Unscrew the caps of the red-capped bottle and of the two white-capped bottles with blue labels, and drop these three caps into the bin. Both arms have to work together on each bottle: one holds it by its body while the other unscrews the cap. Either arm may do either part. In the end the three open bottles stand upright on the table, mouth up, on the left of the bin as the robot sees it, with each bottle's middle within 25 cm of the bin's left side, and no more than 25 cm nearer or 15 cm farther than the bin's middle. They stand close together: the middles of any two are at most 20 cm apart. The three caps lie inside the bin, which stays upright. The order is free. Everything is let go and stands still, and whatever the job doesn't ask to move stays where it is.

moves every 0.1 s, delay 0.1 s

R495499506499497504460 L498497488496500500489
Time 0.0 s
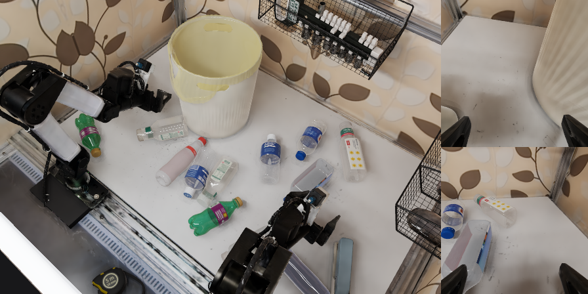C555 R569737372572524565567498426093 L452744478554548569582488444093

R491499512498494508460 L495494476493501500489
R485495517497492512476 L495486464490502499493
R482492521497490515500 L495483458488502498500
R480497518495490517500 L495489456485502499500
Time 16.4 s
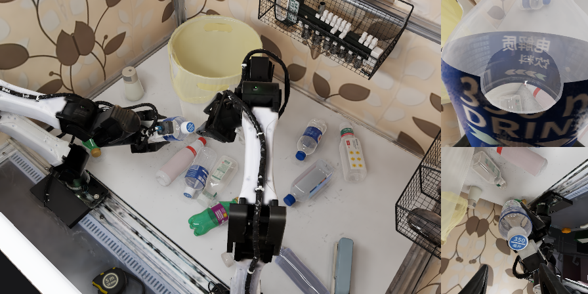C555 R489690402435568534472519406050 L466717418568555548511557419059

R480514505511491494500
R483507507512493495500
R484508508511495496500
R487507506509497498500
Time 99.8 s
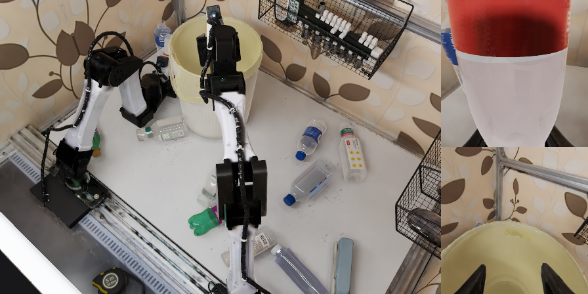C555 R499674464491520597599490512055 L461755512533513593594501466046

L501503499
R500502499 L500503499
R500502499 L501503499
R500502499 L501503499
L500503499
L500503499
L500503499
L500502499
L500502499
L500502499
L500502499
L500502499
L500502499499500500527
L500502499499500500527
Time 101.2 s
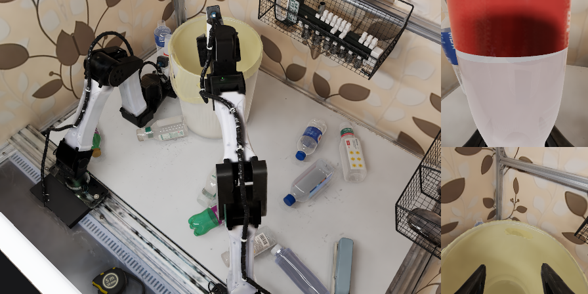C555 R499674464491521597599490512055 L461755512534513593594501466048

L500502499499500500523
L500496500
L500493501503499499500
L500493501503499499500
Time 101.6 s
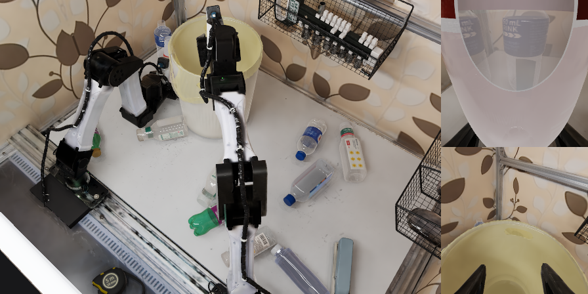C555 R499674464491521597599490512055 L461757511534517593594501466072

R501499495 L498490496502499499500
R501497490 L496487491500499499500
R502493482 L493481482498499500500
R502481475 L492470478498499499500
R503469468504500501500 L493457477499499499500
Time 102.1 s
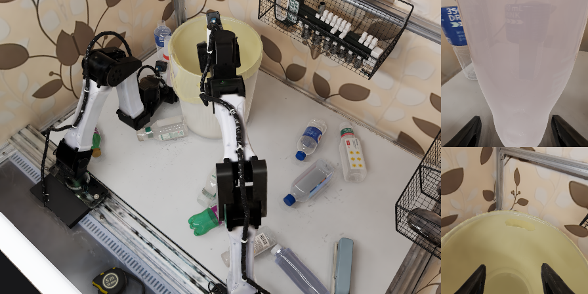C555 R499680462491526596599490512055 L458758507533522592594502465072

R504463464505500501500 L493453479499499500500
R504468466504500500500 L493452487501498501500
R503477469 L493453495503498501500
R502484474 L494456499503498502500
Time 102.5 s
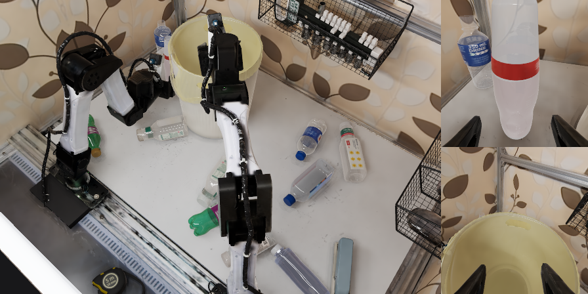C555 R500671452491522597599490512055 L457741501535519592594500465072

R502489475 L489459498502498503500
R502489475 L486457497502498504500
R502487474 L484455496503498504500
R502483472 L479460491499497505500
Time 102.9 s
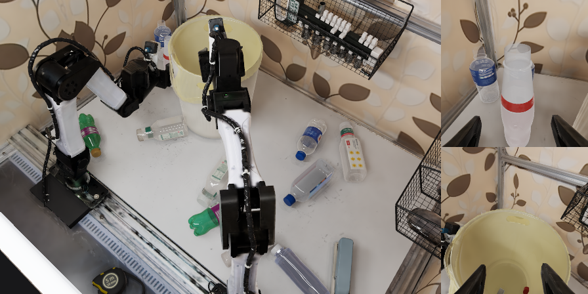C555 R501671445491524597599490512055 L455727499535516592594501465072

R503482471 L474466486496497507500
R503484474 L476473484494497507500
R503486473 L477491477488498508500
R502488473 L480509473482499509500
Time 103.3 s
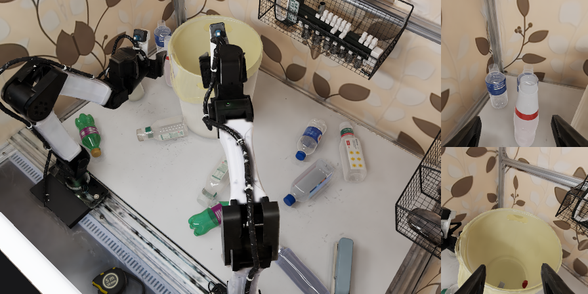C555 R501667438491523597599490512055 L449715494533518593594502466072

R502491478 L484514477483499508500
R501490481 L488517479483499506500
R501491484 L492518481485500505500
R501494486501500500500 L493513483487500503500
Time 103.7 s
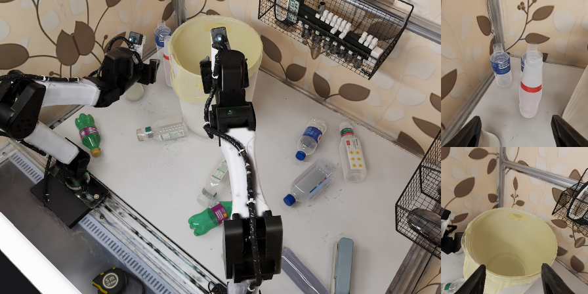C555 R502665433491522597599490512055 L444722488529537588594504467072

R502494487 L495505486491500501500
R501493489 L498499489494500500500
R501493489 L500496491495500499500
R501493490 L501494492496500499500
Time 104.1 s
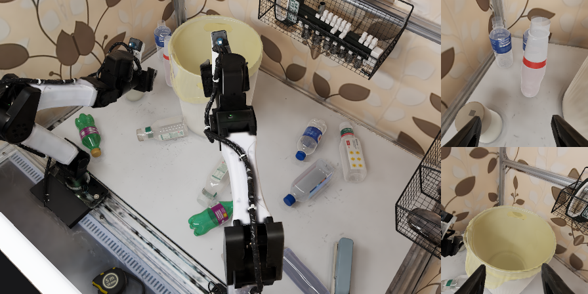C555 R502666430491523597599490512055 L442728484527548584594504467072

R501493490 L500491493497500498500
R500492490 L501489494498500498500
R500492489502500501500 L501489495499500498500
R501493490 L502488496
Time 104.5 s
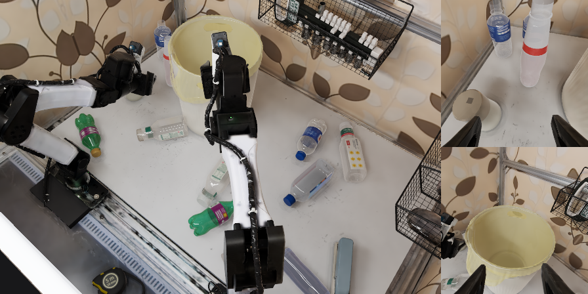C555 R502665429491523597599490512055 L442730481526553581594503467072

R501493492 L502486498
R501492494 L503484500502501497500
R500493495 L502484501502500497500
R500493495 L502484501503500497500
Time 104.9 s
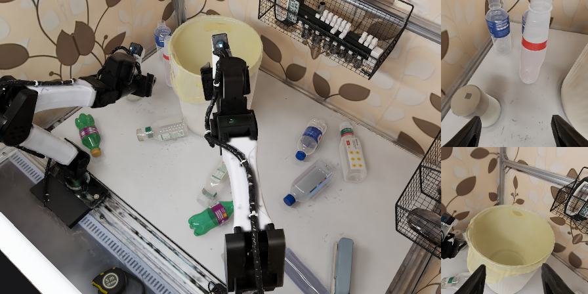C555 R502665428491523597599490512055 L442731480527554580594502467072

R500493495 L502483502503500497500
R501493496 L502484502503500497500
R500495497 L502489502
R500498499 L501496501
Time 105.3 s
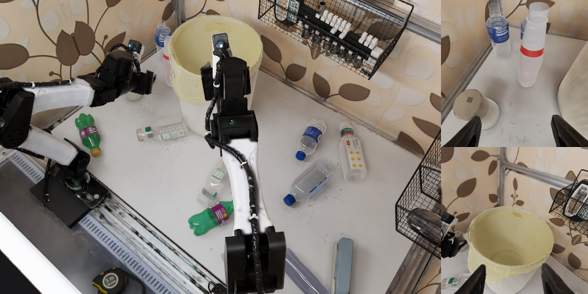C555 R503663427491521597599490512055 L442726481528551581594501467072

hold
hold
hold
hold
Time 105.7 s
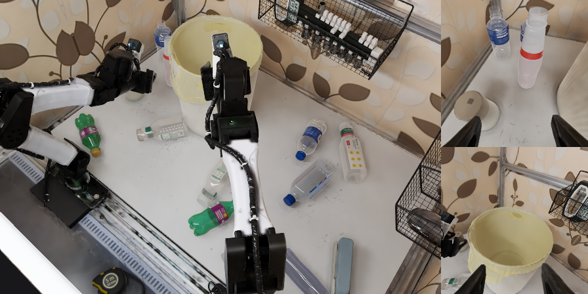C555 R503663427491521597599490512055 L442727481528552581594501467072

hold
hold
hold
hold
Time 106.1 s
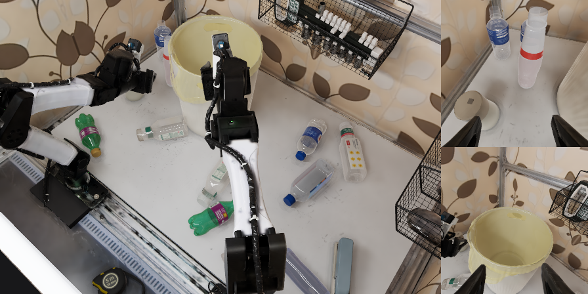C555 R503663427491521597599490511055 L442726481528551581594501467072

hold
hold
hold
hold
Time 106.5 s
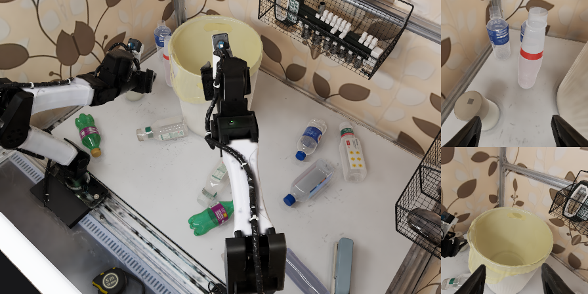C555 R503663427491521597599490511055 L442726481528551581594501467072

hold
hold
hold
hold
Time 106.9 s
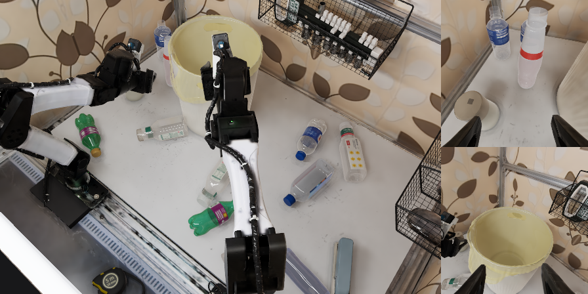C555 R503663427491521597599490511055 L442726481528551581594501467072

done
